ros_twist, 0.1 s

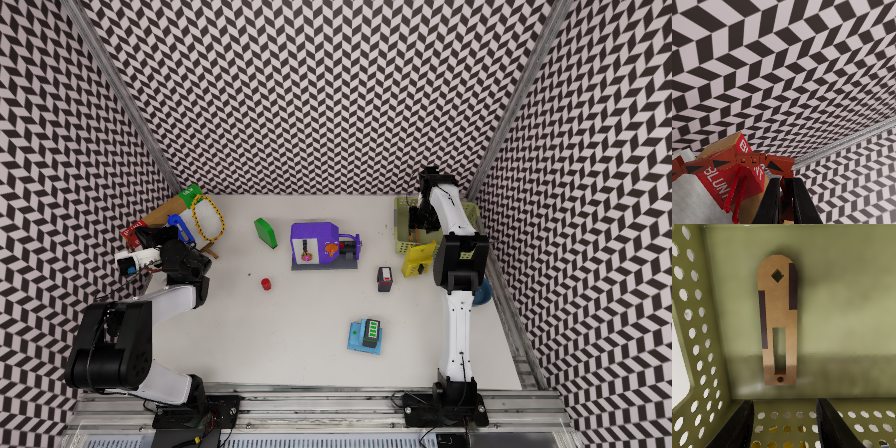R 510 -323 79, 14 -2 -99, -13 -99 0, 46. L 358 456 274, 46 88 15, 27 -29 92, 8. Camera -111 -40 878, 63 0 -78, -1 -100 0

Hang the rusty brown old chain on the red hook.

right_twist: {linear: {x: 0.000, y: 0.000, z: 0.000}, angular: {x: 0.00, y: 0.00, z: 0.00}}
right_gripper: {position: 0.046}
left_twist: {linear: {x: 0.008, y: 0.017, z: -0.003}, angular: {x: -0.04, y: 0.00, z: 0.03}}
left_gripper: {position: 0.000}
